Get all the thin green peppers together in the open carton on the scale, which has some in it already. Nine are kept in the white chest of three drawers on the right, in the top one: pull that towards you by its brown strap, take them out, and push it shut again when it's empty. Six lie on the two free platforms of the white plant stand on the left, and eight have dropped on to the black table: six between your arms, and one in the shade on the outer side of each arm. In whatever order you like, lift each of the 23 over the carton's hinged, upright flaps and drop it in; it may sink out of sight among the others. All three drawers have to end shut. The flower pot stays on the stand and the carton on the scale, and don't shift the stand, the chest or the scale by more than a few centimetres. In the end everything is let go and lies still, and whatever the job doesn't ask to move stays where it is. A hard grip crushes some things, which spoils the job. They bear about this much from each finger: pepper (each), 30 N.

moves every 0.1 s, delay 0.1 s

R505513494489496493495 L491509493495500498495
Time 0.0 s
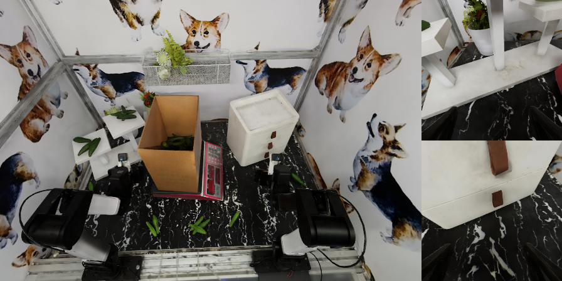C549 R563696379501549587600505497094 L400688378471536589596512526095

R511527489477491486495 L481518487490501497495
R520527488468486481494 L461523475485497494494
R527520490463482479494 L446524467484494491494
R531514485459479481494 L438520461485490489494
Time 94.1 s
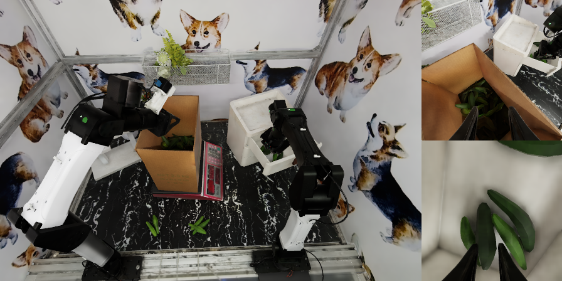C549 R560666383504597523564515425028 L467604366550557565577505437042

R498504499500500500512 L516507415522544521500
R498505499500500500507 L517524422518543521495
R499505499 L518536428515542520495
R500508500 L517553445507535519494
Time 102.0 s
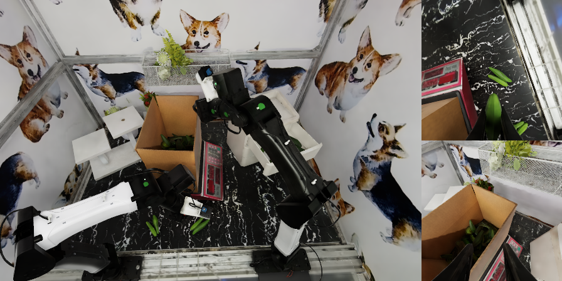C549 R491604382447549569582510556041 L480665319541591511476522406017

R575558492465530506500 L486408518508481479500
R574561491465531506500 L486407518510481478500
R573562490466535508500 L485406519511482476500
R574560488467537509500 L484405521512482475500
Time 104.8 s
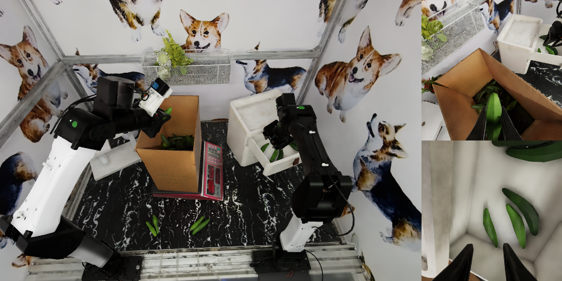C549 R558655385496593536557531424041 L462602369545554571575520437017

L498501497
L499500498
hold
hold
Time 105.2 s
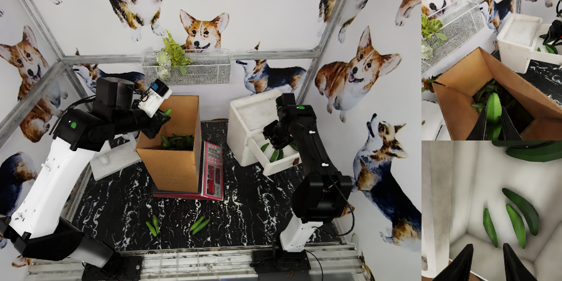C549 R558655385496593536557531424041 L461602368545554571575520437017

hold
R499508510503501500500 L500500500499500501523
R498516520505501500500 L500500500499500501523
R497529523505501500500 L488500492498492498514
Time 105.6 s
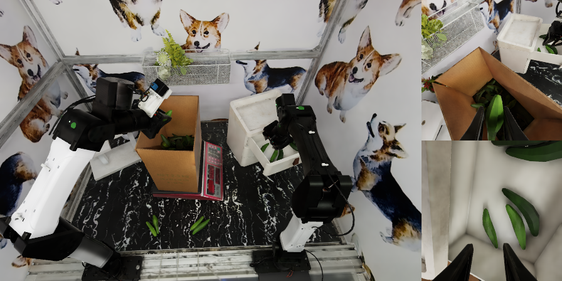C549 R558657385496593535557531424041 L461601368545553572576520438039

R496535525505501500500 L476505486495484496500
R496532518502501500500 L461507468494475492500
R496524512501501500500 L449502454496470488500
R496511510502500499495 L444506441496468482500
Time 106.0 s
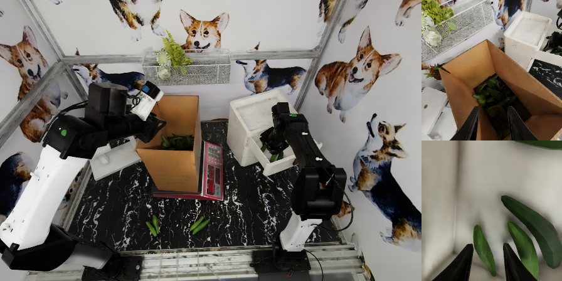C549 R558669388496594534557530423041 L453603360536554576586513451039

R496506506502500499495 L442511438495466477500
R497506503501500499494 L452534445488466473500
R497505501500501499494 L463553454482466470500
R498505500499501499494 L477575468475467473495
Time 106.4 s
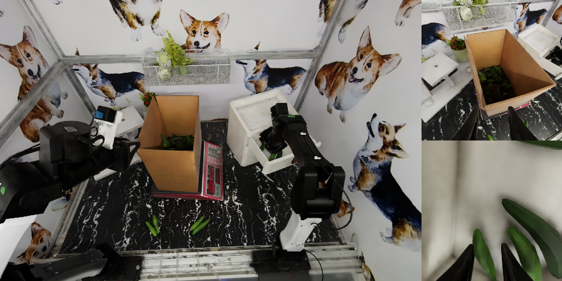C549 R557669390496593537557533425034 L440606340528549583596491473039

R498505498498501499494 L486584477472467475495
R498505498498501499494 L494588485473468481494
R499505497498501499494 L497588487475468485495
R500505497498501499494 L499584488479470491500
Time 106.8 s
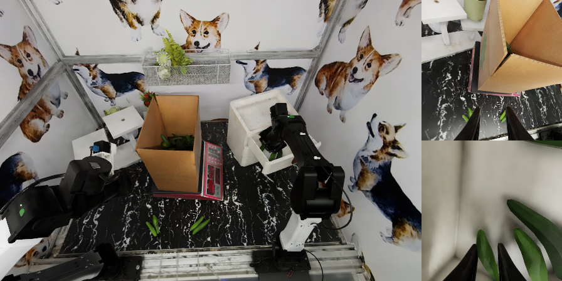C549 R557669391495593538557533425026 L437631331520565574594465506033

R501505497498500499494 L499583490481471496500
R501503498498500499494 L500583491485474502500
R500503498498500499494 L503583492487477506500
R500502498499500500494 L505581491491484510500
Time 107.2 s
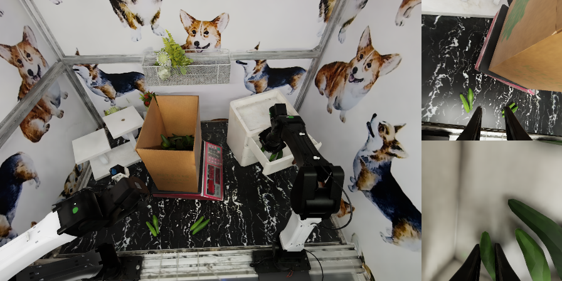C549 R557670390496593537557532424019 L439659326506580560588468535031

R500502498499500500494 L505578491494489513500
R500502499499500500494 L502568491497496515500
R500502499499500500494 L499559492499500516500
R500502499499500500495 L494543494500502515500
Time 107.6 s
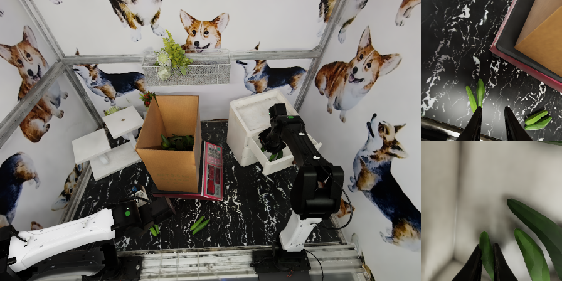C549 R557670390497593537557532424015 L442685322489587549589486544031

R500502499499500500507 L490533494500503515500
L488518497501502511500
L488509499502501509500
L488503500503500507500
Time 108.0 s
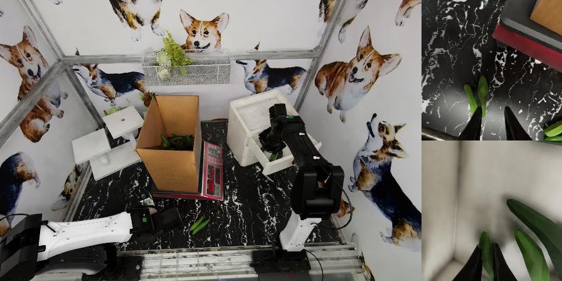C549 R557670390497593537557532424015 L443695320484587547591494541031

L487502500502500508500
L486503499502501508500
L486503499501501509500
L487503498501501508500
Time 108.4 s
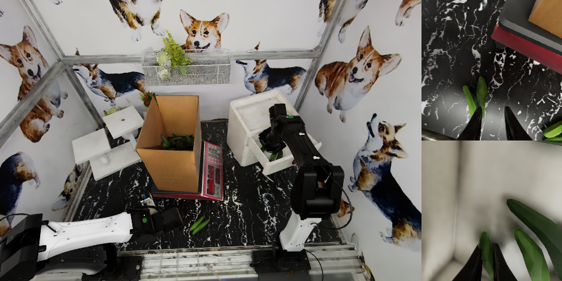C549 R557670390497593537557532424015 L443695320483586549591494541031

L490501499500500506500
L493500499500500504500
L495500499
L497500499
